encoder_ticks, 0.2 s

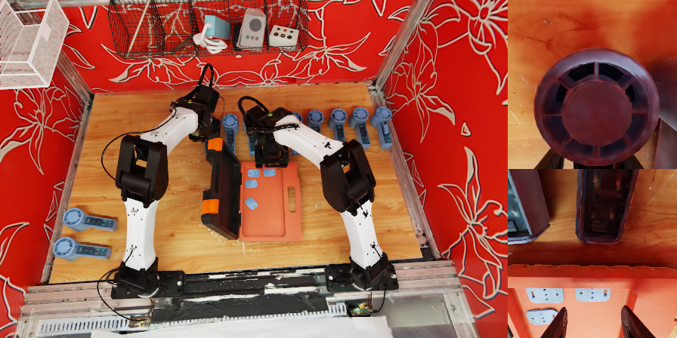R joints 36 126 103 -67 0 35, 345 -60 50, 0 0 -100, 0 -100 0, 48. L joints -20 130 103 -46 -7 -18, 484 151 33, 33 1 -95, 1 -100 -1, 47. Camera -103 5 888, 47 -1 -88, -3 -100 0
2454,3478,3224,1281,2043,2450,48,1823,3525,3221,1526,1967,1840,47

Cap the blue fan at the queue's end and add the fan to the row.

2454,3478,3224,1281,2043,2450,49,1833,3493,3295,1399,1972,1826,47
